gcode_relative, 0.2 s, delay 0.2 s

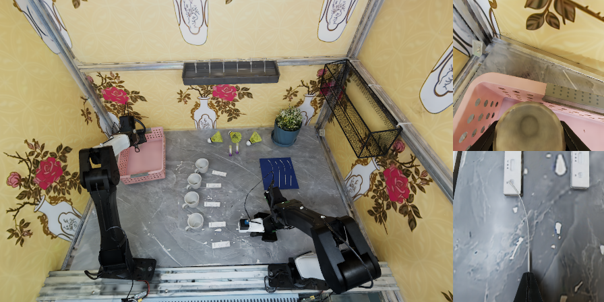R 141 -157 17, -9 53 -84, 99 16 -1, 1. L 591 448 66, 63 32 -71, 46 -89 0, 62. Camera -141 -87 878, 63 5 -77, 5 -100 -3

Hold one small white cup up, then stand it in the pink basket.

T1 G91 G1 X0.2 Y-0.3 Z-0.6 A0.0 B0.0 C0.0 S0.0
T2 G91 G1 X0.0 Y0.0 Z0.0 A0.0 B0.0 C0.0 S58.4
